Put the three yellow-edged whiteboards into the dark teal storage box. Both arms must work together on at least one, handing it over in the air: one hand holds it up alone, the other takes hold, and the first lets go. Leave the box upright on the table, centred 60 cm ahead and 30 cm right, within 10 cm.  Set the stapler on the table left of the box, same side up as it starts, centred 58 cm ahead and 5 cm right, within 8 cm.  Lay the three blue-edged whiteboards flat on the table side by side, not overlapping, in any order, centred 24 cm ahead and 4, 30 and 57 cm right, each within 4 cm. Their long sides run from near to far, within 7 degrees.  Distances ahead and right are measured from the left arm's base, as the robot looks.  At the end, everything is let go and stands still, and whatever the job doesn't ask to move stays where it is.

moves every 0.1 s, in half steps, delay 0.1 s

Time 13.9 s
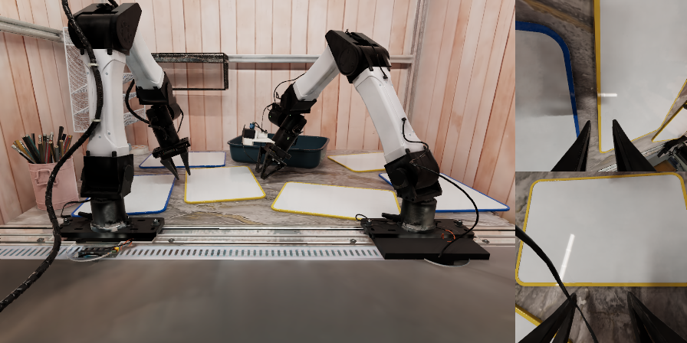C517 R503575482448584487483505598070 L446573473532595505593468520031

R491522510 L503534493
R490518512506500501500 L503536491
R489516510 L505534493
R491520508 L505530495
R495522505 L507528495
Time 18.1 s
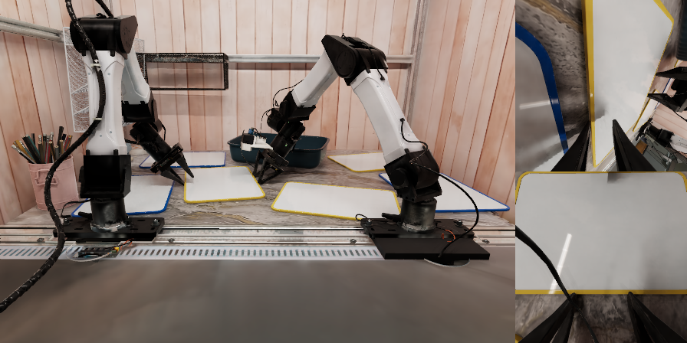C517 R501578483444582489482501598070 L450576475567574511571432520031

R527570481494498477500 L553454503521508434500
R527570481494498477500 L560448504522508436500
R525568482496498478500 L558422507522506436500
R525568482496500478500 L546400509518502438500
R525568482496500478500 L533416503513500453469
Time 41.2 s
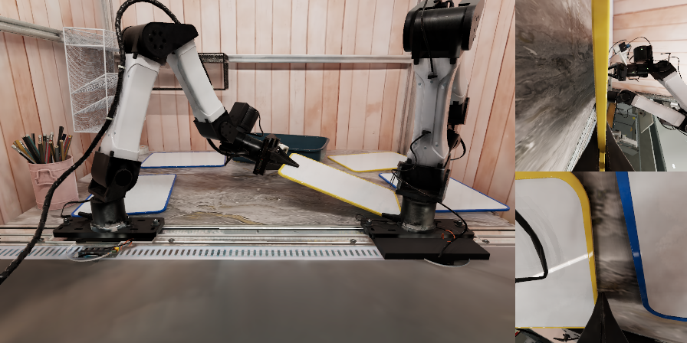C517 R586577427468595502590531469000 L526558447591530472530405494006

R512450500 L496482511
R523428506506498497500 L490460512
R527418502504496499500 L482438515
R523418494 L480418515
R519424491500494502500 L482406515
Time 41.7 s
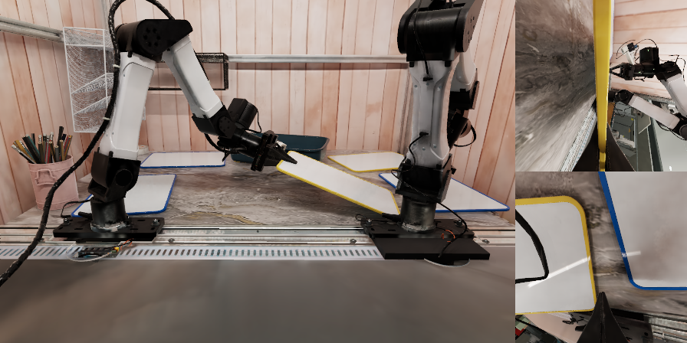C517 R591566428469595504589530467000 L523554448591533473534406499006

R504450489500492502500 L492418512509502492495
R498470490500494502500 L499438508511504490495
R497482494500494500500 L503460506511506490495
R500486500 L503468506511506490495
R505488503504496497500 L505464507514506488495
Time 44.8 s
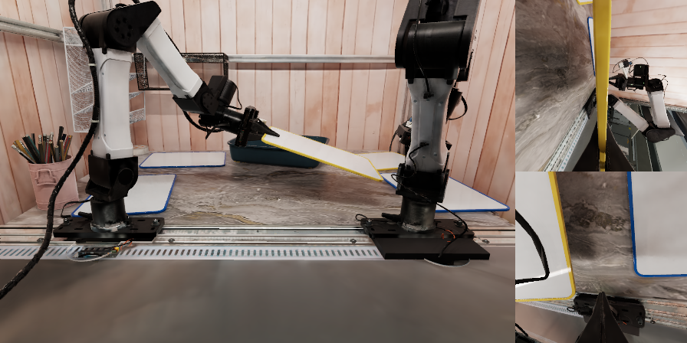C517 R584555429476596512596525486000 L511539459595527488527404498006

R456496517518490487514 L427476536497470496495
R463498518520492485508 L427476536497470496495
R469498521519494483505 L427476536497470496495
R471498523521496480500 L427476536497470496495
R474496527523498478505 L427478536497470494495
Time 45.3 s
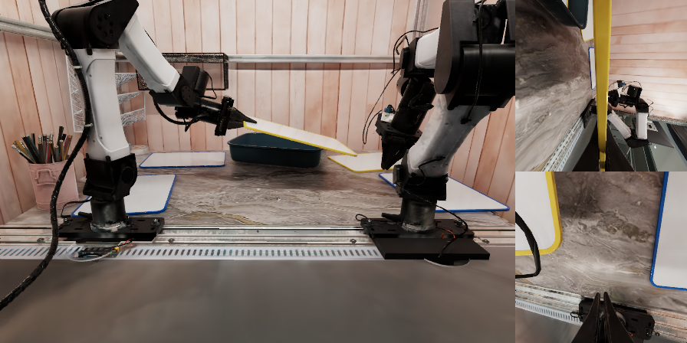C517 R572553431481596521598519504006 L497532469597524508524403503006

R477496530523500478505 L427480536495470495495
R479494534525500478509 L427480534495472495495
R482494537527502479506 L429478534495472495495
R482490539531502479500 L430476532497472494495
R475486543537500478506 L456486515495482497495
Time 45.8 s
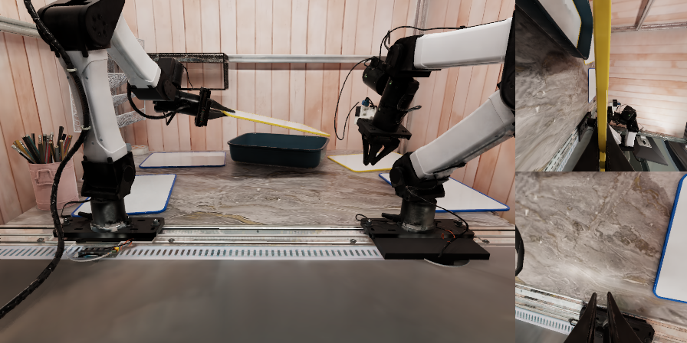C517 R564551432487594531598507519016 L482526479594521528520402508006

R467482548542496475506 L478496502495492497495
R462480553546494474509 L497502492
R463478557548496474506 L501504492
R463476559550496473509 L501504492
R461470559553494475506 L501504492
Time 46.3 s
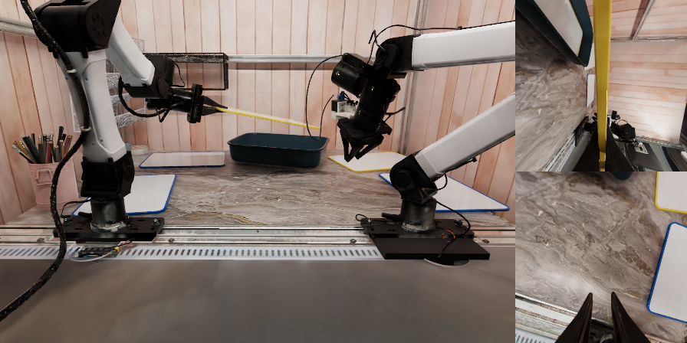C517 R555549436494588548593487535029 L479525480593520531518402510006

R459466558555492477508 L501504492
R457462558557492478505 L501504492
R454462554558490480508 L501502496
R454460552556488481506
R456462550555484479505
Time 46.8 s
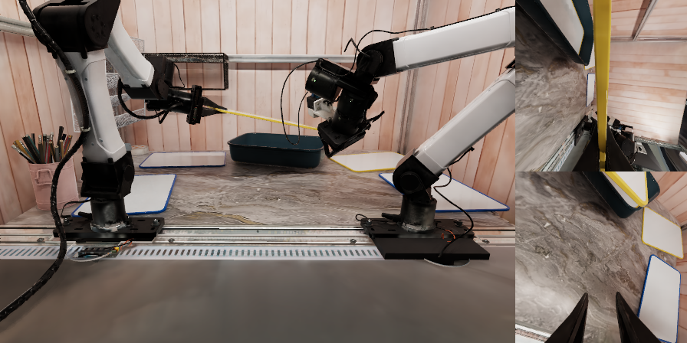C517 R545546442499574567583463542041 L479526479593520531518402511006

R455460548555484477500
R453460544555482477500
R450460543555482475500
R452458540555480477500
R454458538555480477500
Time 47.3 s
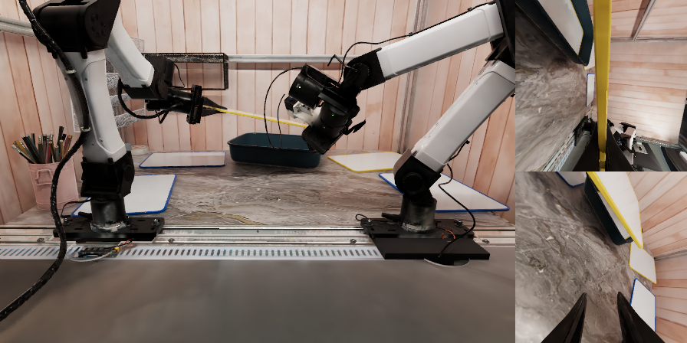C517 R537543448497556583567440544043 L479526480593520531518402510006

R453456534555480477500
R451454533553480477500
R450450531553480479500
R450448531552480481500
R452446528552480481500
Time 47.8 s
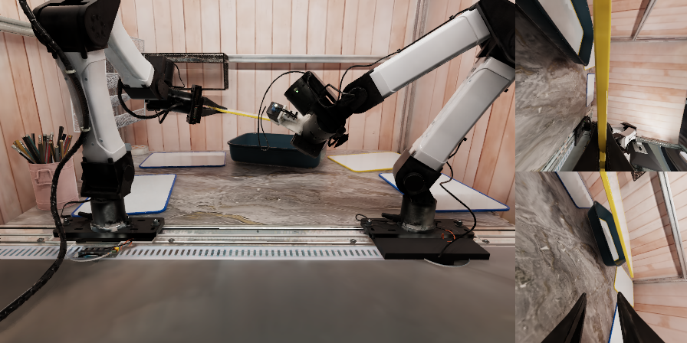C517 R528540452488536593545419537043 L479526480593520531518402510006

R452444526552482483500
R455442524550482486500
R457440521550480486500
R459436521549478488500
R459436519549478488500
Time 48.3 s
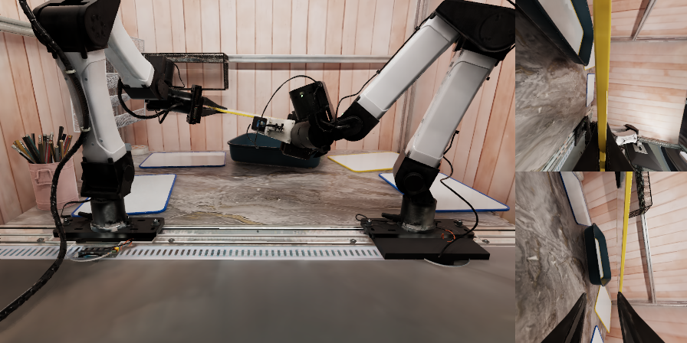C517 R519538456476517596522405522043 L479526480593520531518402510006

R474442512538484498500
R487450504527490506500
R493456521518498511500
R492468540512500512500
R491478546508502511500
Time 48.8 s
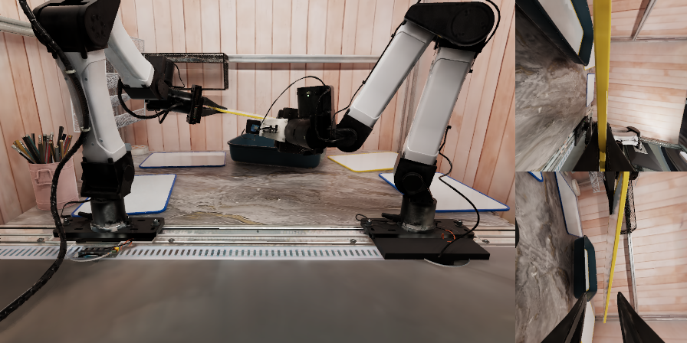C517 R514534460469506595514402511043 L479526480593520531518402510006

R485474543506502513500
R481470534507500515500
R485472531507500515500
R490476526506500513500
R493476521506502513500
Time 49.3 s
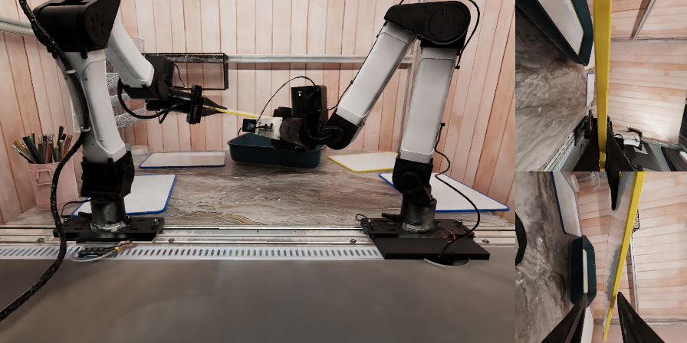C517 R512534467469507595513402512043 L479526480593520531518402510006

R493474521509502515500
R493476521508502513500
R496476523508504513500
R495474519508504513500
R496472513509504515460
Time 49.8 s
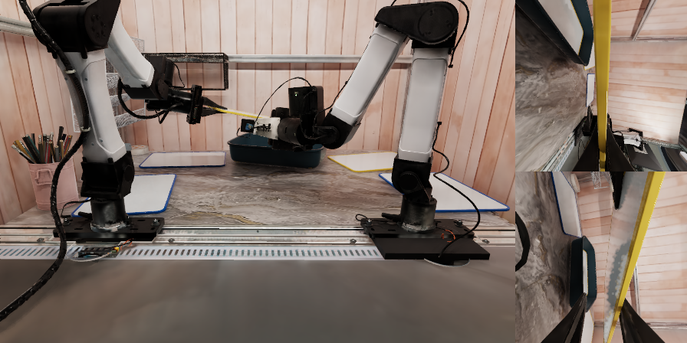C517 R510534471468507595513402512043 L479526480593520531518402510006

R499474508508504513460
R501482506506502511478
R503498504502502502495 L500492500
R502498502504502499495 L500494500
R500498500504500499495 L502494498
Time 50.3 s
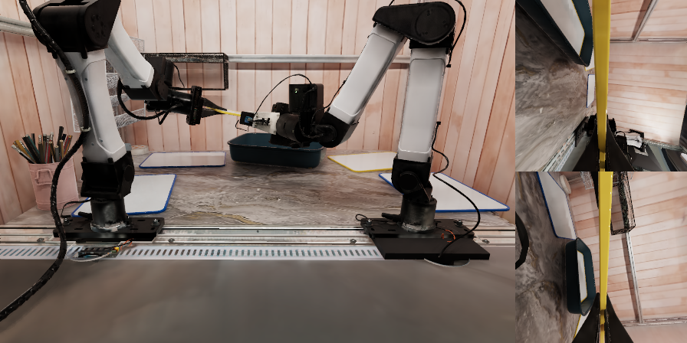C517 R510531472469503595521403509006 L478526480592521532518402511006

L502494498
L502494498
L502496498
L502496498
hold
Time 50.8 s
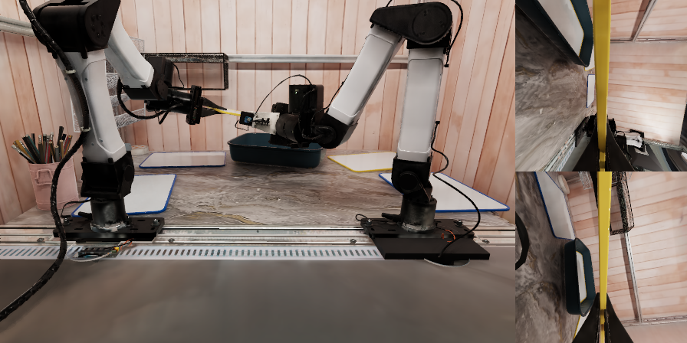C517 R510531472469501595521403508006 L478526480593520532518402510006

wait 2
R502504498
R500504498
R500506498
R502506500
R502506500
R502506500
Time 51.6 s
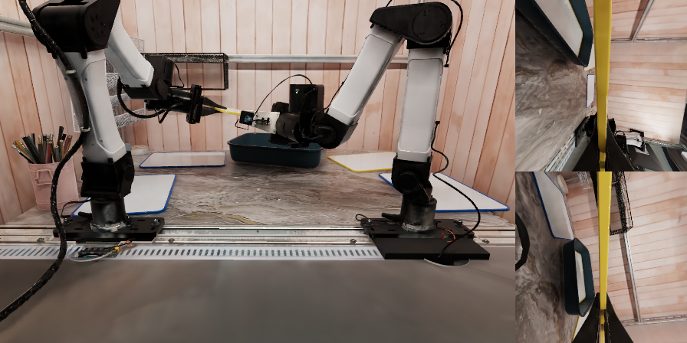C517 R510530472469500595521403507006 L479525480593520532518402509006

R500506498
R500506498
R500504500
R500504500
R500504500
R500504500
R500504500
R500504500
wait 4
L500502500500500500529
L500502500500500500529
L498498502502500502522
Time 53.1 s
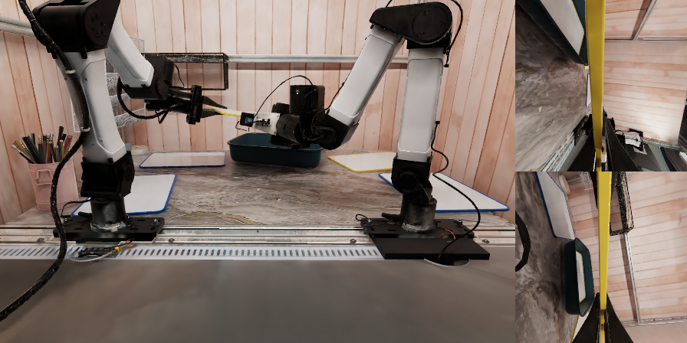C517 R510532471467503595517402509006 L479526479593521530518402513033

R501486504499504508495 L497496509508498501500
R503486504499504508495 L499494508510498500500
R503486504499504508495 L499492508511498502500
R501486504501504508495 L474486500510498500506
R501486504501504508495 L446482491510498500506
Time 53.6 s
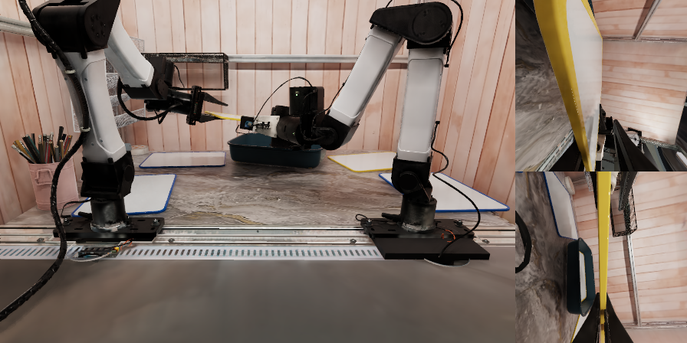C517 R510533471467504594516402510006 L479526478593521530518402513036

R501484504501504508495 L417476477508498501500
R502486502501504508495 L397476468
R506488525496512503495 L430488471
R506486550490518500495 L468500477
R501468589484528503495 L498524478490506502500
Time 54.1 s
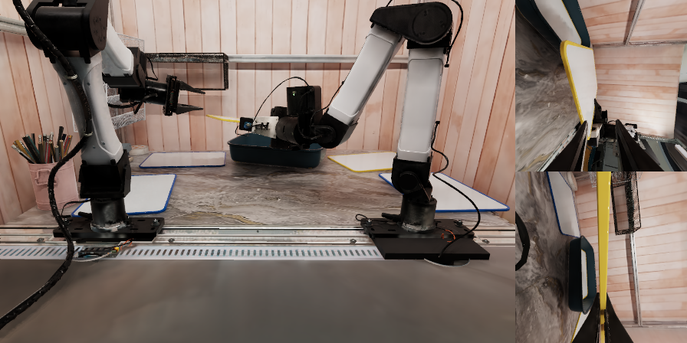C517 R511534474472509596512402513006 L463518477592517534517401505040

R497458618479534506495 L502530486486504502500
R495470631472538503495 L501526492488500502500
R498494632465538498495 L499524494490500504500
R503514627460536492495 L500522498492498503500
R507522625458536491495 L498518500492498503500
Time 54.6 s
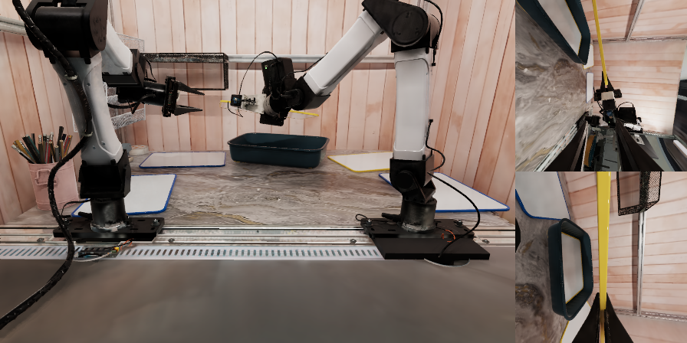C517 R509525500496523597514404523006 L463520474593518531517402507040

R514524621460538490495 L498514502494498501500
R519524616460538490495 L499512504
R527530599464536490495 L499508504
R532534582466534489495 L499506504
R535536555472528488495 L498504502
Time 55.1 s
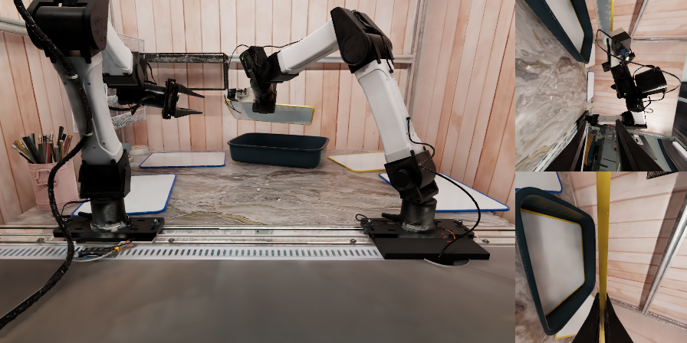C517 R511527525519544588514410542006 L463521474593519531517402509040

R533534537476524490495
R525528514485518494495
R515516504494512499495
R508508499500508502495
R505500503505508503495
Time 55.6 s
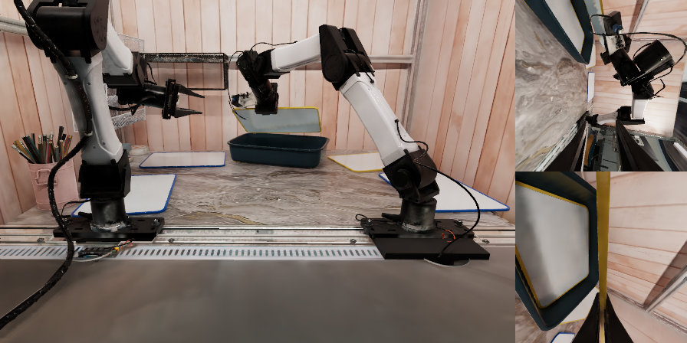C517 R515531529529553580511415552006 L463521475593520532518402509040

R501496508507508505495
R501496508507508507495
R499494508507506505495
R497494509507504505495
R497494509505502503495
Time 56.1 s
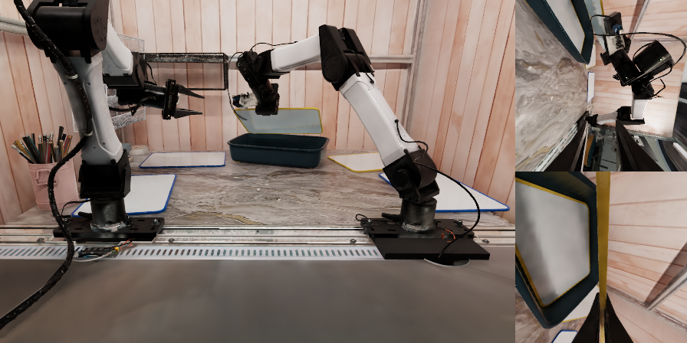C517 R515531529531552579514415551006 L463522475593520532517402510040

R497496507
R497494505
R495504507505500503495
R493516509507502505495
R495548507507502503495
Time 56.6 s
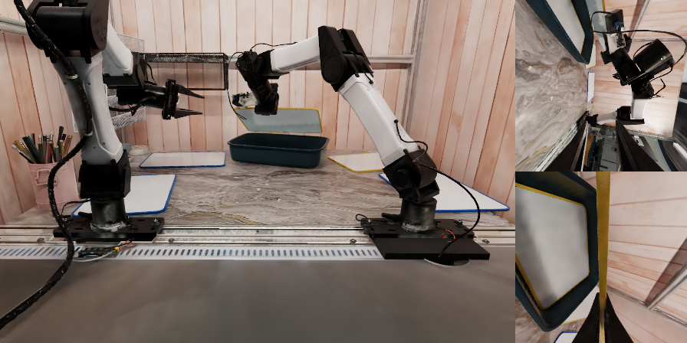C517 R515530530530550581516414548006 L463522474593520532517402510040

R498582502
R502598500
R503586504
R499564508
R500552510
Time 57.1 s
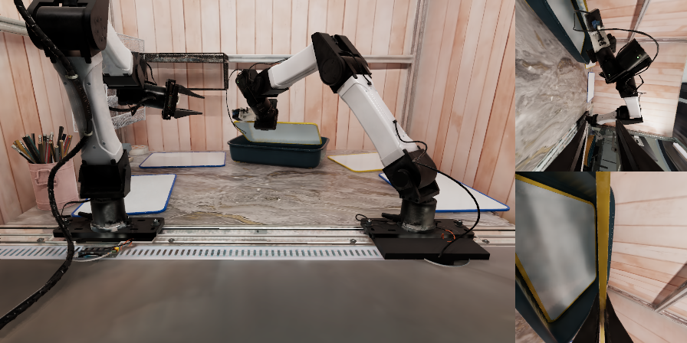C517 R515545531531550581516413547006 L463522474593520532517402510040

R503542508
R505540507
R507530505494498501517
R505520505488498502517
R501522496477496506528
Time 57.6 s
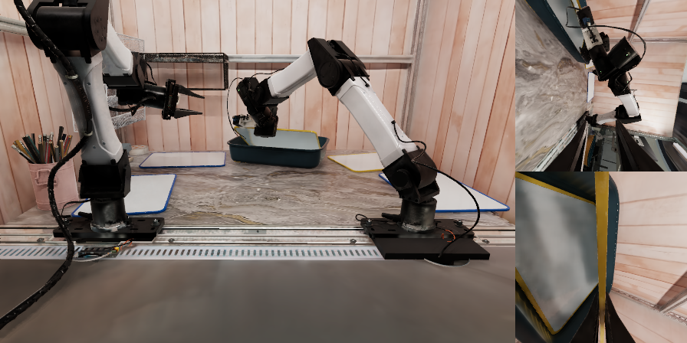C517 R515548533532548582518413545021 L463522474593520532517402510040

R498530486465496508515
R495548472453494510516
R493566461447494511508
R492580451443492510509
R495584444440492508505
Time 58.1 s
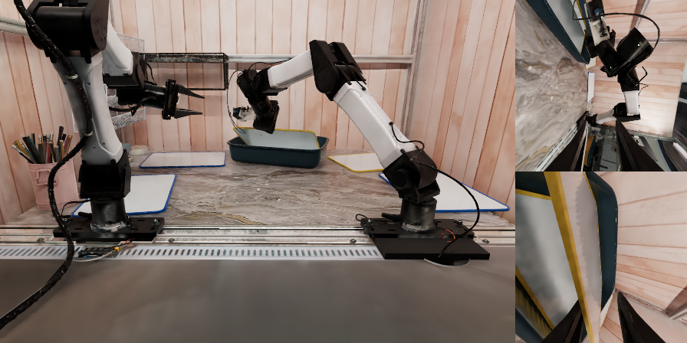C517 R514547534528560575526420554045 L463522474593520532517402510040

R497582444442492508500
R498576441442494508500
R498552440452494506500
R500530437462494502500
R496502428469494499500
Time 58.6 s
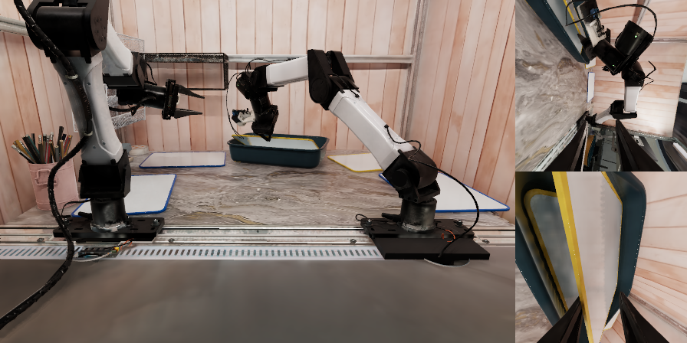C517 R513552530524575562530433568048 L463522474593520532517402510040

R491476422476496500500
R493470434482496501500
R491470447484494503500
R499476458486494502500
R506484464486496500500
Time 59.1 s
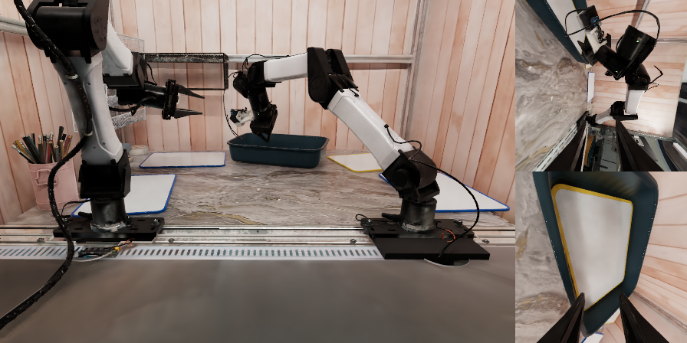C517 R511551525524577559530436571048 L463522474593520532517402510040

R507488466486496500500
R507488466486496500500
R503488471488494500500
R502492477490496502500
R500500486494496499500
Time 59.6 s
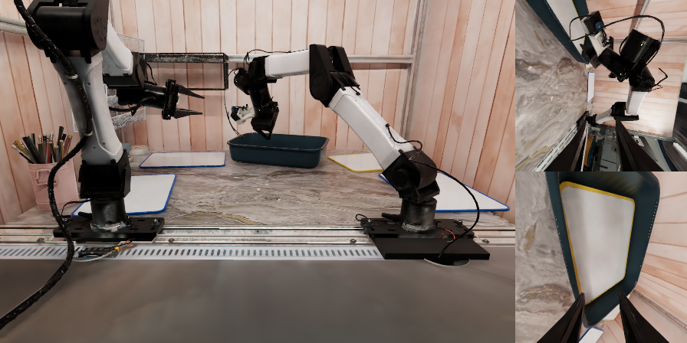C517 R512548522523579556530439574048 L463522474593520532517402510040

R500512490494498499500
R499516496
R500516498
R500514500
R500512500
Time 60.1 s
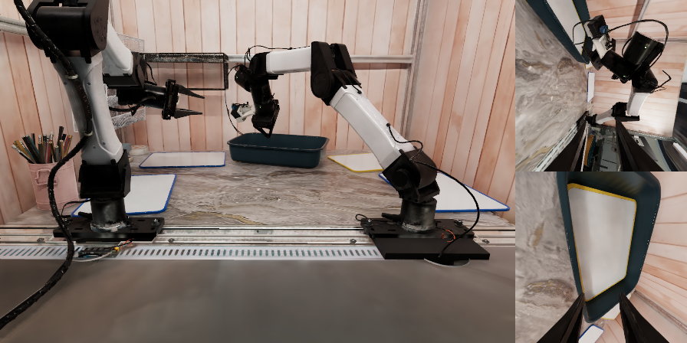C517 R512547520522581555529441575048 L463522474593520532517402510040

R500512500
R498510502
R499506504
R497504505
R499504504
R526502498498496500500
R556500493494490501500
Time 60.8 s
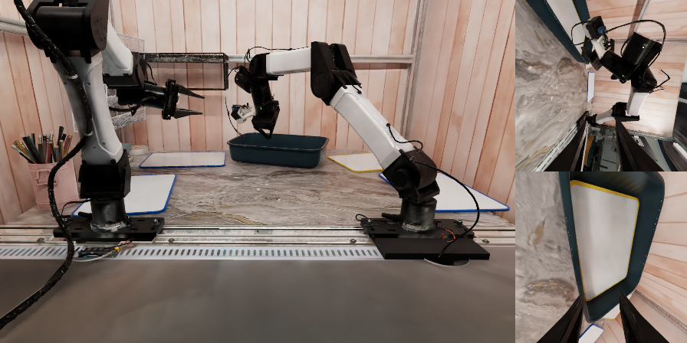C517 R512549520523581554529442576048 L463522474593520532517402510040

R603494485490484502500
R631462494493482509500
R645448504498480512494
R639454505498476514494
R630482499496472511491
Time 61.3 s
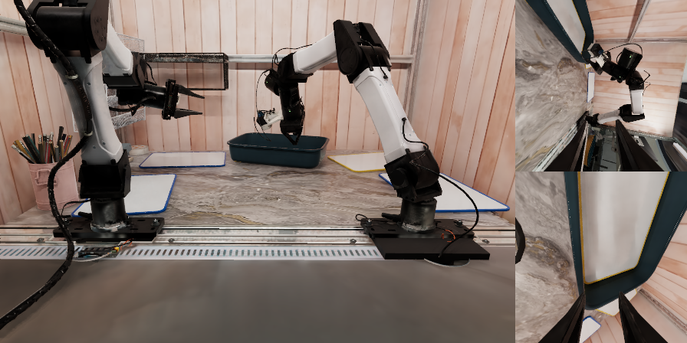C517 R540551515520587545523451584043 L463522474593520532517402510040

R626502491491470510494
R624514492489470508492
R625514493491470508495
R627514495493472509493
R626518491493472507500
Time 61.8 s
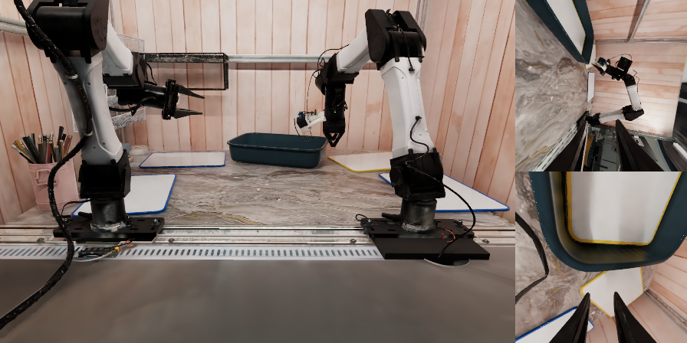C517 R570556513513592537516461591031 L463522474593520532517402510040

R624522490493474507500
R624528490493474507500
R622538490493476507500
R622552490491476508500
R610564490489478506500
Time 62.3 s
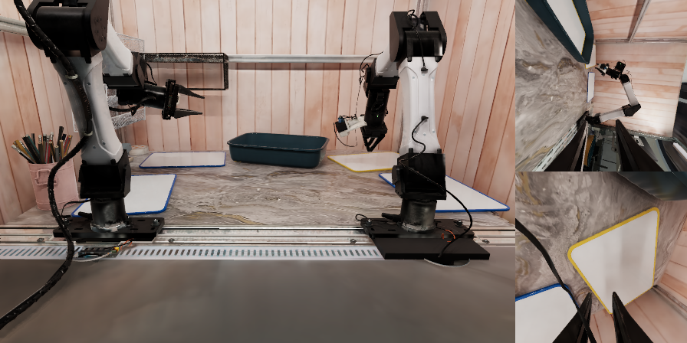C517 R599561511507594534510465593029 L463522474593520532517402510040

R600562492489480506500
R573542500495482505500
R553524503499484506500
R525514504499486506500
R507508503499490506500
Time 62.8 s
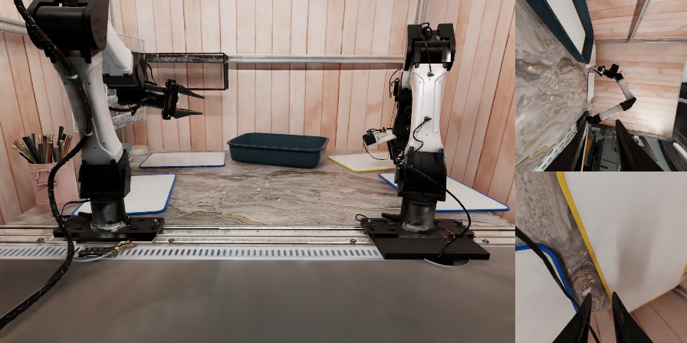C517 R617570510505595530505470595029 L463522474593520532517402510040

R496508501499492506500
R493508497497496507500
R495508497497498507500
R495508497497498505500
R495506497
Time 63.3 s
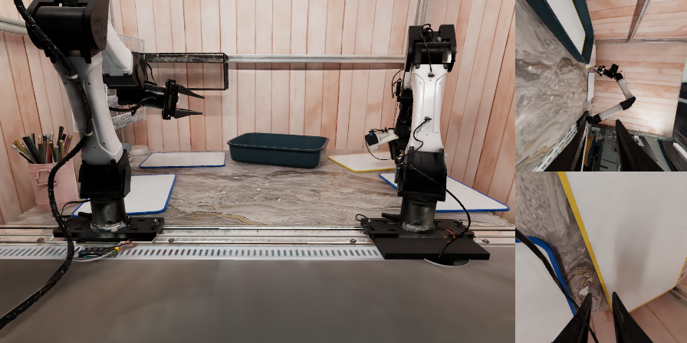C517 R616570510503595531503469595029 L463522474593520532517402510040

R495506497
R497504496
hold
hold
hold
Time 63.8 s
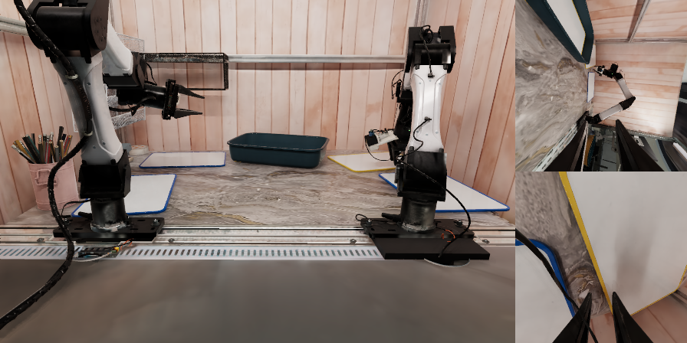C517 R616571510501595530502470595029 L463522474593520532517402510040

R502510498498498500500
R504524497496496499500
R504532499
R502532502
R503528504
R503524506
R503526506
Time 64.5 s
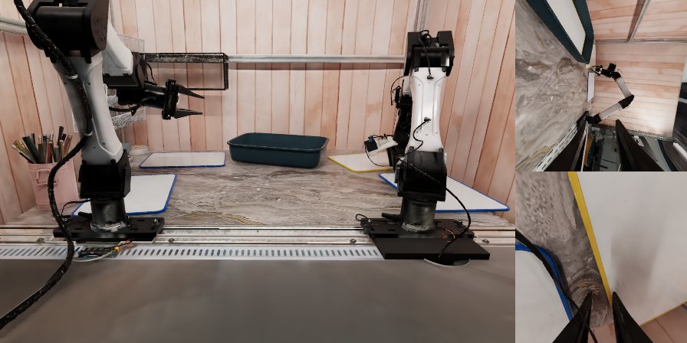C517 R615576510500596527501473596029 L463522474593520532517402510040

R502526502
R500534498500500498500
R497544494498498500500
R496544501
R495544507
R491542522498496500500
R491540534500494500500
R486538537498494500500
R481538532496494501500
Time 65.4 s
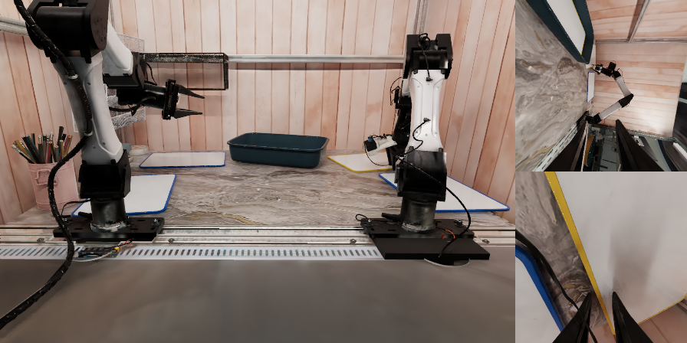C517 R616576515501596529499471596029 L463522474593520532517402510040

R477542532494494501500
R469548546494490501500
R467548560494490501500
R460552553492490503500
R459550543490490504500
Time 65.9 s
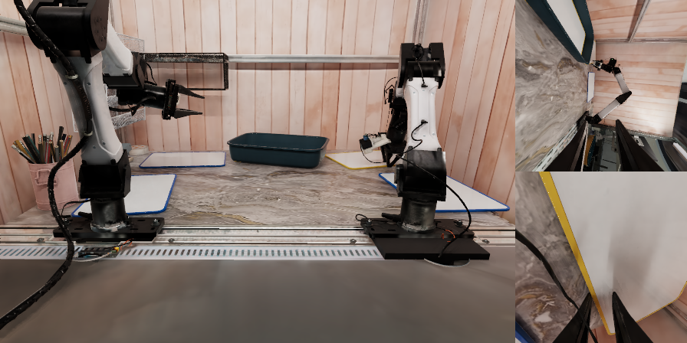C517 R614576525501595531495469595029 L463522474593520532517402510040

R452556551488488504500
R450558563490488504500
R443562550488488504500
R445568534485490505500
R448566529483490507500
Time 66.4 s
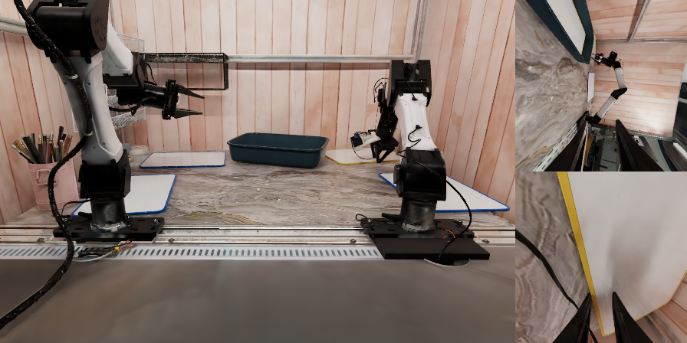C517 R610576540500594534489466594029 L463522474593520532517402510040

R452562516487506506494
R454564516495522507494
R456562513499530506495
R455560520503530506500
R456560517503520504500
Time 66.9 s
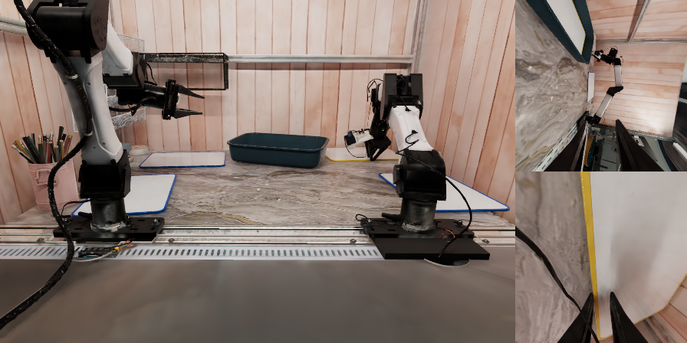C517 R607576543502594534499466594023 L463522474593520532517402510040

R462562514501512504500
R459548531509510503500
R469530546518510501500
R472518551520504501500
R478506552522500500500
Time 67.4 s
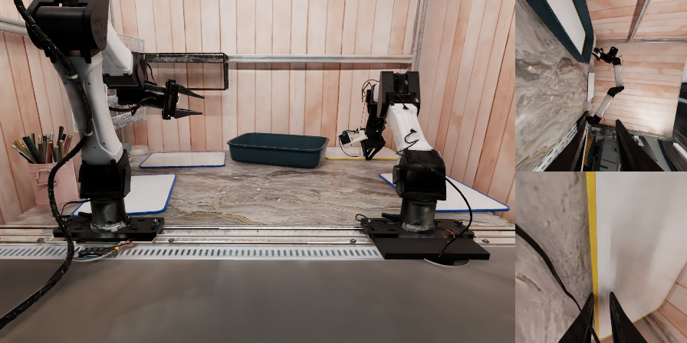C517 R605576545504593536503463593022 L463522474593520532517402510040

R478506550522500500500
R478506550522498500500
R478504548522498500500
R477502546522498500500
R500500500500500500500
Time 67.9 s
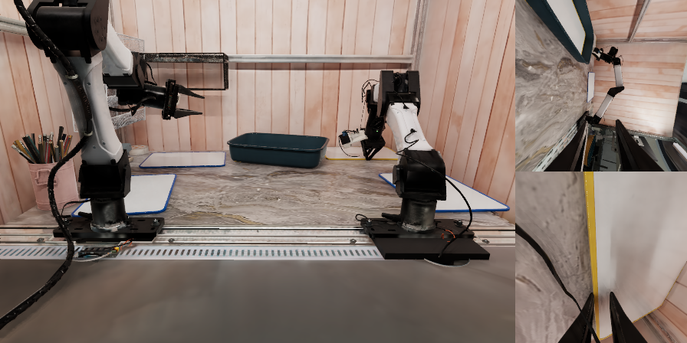C517 R605576545504593537504463593022 L463522474593520532517402510040

hold
hold
hold
hold
hold
